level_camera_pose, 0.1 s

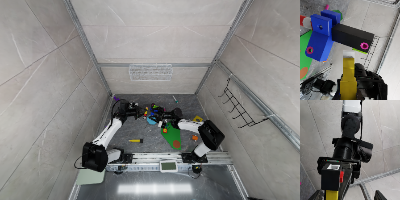R 10 601 364, -98 -18 -7, 16 -96 22, 67. L -35 635 417, 91 29 30, 20 -93 31, 17. Camera 910, 0 76 65, 100 0 0
R503650341402482493516404522067 L491659354591529530520407531017

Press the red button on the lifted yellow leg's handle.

R503651341402482493516404523068 L491652355592523531516404524000
